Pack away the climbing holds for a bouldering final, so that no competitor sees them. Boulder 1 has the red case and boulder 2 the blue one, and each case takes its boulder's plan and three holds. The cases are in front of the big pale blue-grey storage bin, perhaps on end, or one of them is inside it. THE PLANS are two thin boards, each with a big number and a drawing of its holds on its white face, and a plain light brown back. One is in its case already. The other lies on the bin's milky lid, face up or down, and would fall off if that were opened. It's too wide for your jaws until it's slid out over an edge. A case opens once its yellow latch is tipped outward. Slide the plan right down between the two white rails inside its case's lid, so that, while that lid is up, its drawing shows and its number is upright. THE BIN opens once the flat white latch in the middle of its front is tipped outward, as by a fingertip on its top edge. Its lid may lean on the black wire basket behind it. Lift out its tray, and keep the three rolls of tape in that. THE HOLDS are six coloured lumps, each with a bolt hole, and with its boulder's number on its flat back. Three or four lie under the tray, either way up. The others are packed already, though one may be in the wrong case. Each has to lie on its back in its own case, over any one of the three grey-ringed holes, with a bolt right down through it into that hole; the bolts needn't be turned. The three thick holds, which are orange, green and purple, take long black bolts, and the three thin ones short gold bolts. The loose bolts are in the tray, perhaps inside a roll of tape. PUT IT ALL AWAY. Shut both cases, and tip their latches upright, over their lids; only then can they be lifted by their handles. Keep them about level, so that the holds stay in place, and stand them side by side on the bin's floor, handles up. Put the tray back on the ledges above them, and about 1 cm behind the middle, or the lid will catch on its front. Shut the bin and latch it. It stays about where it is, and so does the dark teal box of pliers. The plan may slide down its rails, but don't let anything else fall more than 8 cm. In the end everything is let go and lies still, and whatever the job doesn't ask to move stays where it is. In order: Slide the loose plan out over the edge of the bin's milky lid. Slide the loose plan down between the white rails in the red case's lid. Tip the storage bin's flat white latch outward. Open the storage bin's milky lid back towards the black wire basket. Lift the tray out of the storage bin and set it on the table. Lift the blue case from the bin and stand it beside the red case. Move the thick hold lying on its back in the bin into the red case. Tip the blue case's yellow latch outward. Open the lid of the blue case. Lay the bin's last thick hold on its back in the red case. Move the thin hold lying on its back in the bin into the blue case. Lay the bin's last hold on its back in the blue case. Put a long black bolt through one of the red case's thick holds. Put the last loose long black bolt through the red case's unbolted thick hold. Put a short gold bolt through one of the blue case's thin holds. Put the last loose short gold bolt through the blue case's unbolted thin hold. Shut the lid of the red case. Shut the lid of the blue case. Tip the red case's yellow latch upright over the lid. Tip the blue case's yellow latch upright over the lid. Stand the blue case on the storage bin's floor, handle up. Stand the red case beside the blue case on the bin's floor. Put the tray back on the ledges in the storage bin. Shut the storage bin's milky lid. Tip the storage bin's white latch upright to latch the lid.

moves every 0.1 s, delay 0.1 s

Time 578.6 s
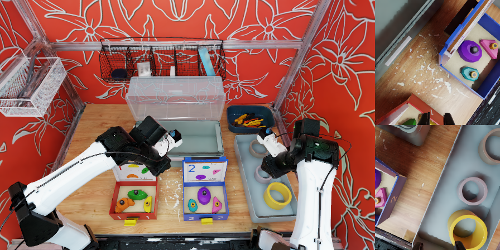C550 R562656337481591537590501544025 L475661341539589522564491423013

L461461520506479494500
L460464520507479494500
L459466521507479494500
L462468520508480495500
L461471522508479495494
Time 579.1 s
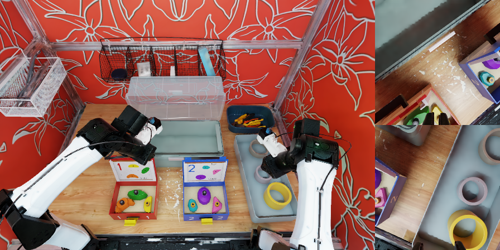C550 R562656337481591537590501544025 L461656349533590530581489442007

L462473523508479496494
L465474521509481496500
L466477520509481496500
L470479518509482496500
L471481517509482496500
